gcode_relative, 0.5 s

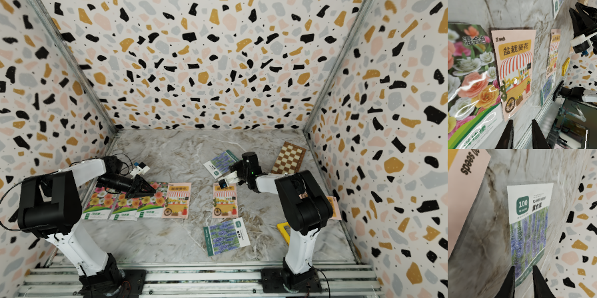R 443 -112 40, 62 47 -63, 50 37 78, 19. L 303 229 81, -1 -81 -59, 1 -59 81, 19. Camera -57 -59 797, 64 -2 -77, -1 -100 1

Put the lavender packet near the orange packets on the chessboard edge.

T1 G91 G1 X4.3 Y0.5 Z-4.9 A-0.4 B0.5 C-0.4 S18.6
T2 G91 G1 X0.9 Y0.1 Z-1.4 A0.0 B0.0 C0.0 S19.3
